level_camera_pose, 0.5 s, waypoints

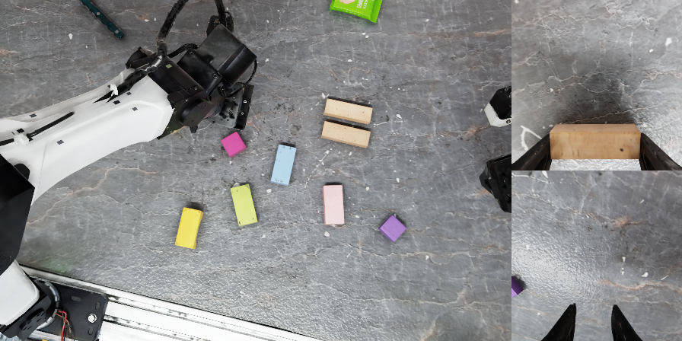R 341 662 112, -6 99 16, 95 0 31, 34. L -67 738 252, 8 95 31, 97 -1 -24, 74. Camera 755, 0 98 18, 100 0 0
R585666278494599516595500531034 L483684313508595531597499476074

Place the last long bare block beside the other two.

R585665278494599516595500531033 L494673308508595531597499476066
